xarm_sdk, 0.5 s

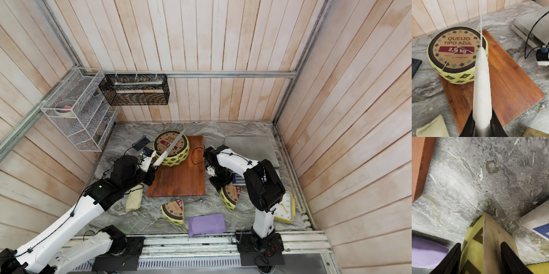R 234 -158 58, -20 -11 -97, 58 -81 -3, 44. L 272 150 215, 71 -39 -58, -48 -88 0, 15. Camera -114 -66 890, 63 -2 -77, -2 -100 0
right.set_servo_cartesian([233.5, -157.5, 57.9, -178.3, 13.2, 35.9])
right.set_gripper_position(397)
left.set_servo_cartesian([272.1, 149.7, 214.7, 179.8, -54.3, -28.3])
left.set_gripper_position(139)

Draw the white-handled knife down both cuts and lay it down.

right.set_servo_cartesian([232.1, -210.0, 59.8, -179.5, 14.1, 10.8])
right.set_gripper_position(389)
left.set_servo_cartesian([272.1, 149.7, 214.5, 179.8, -54.3, -28.3])
left.set_gripper_position(0)
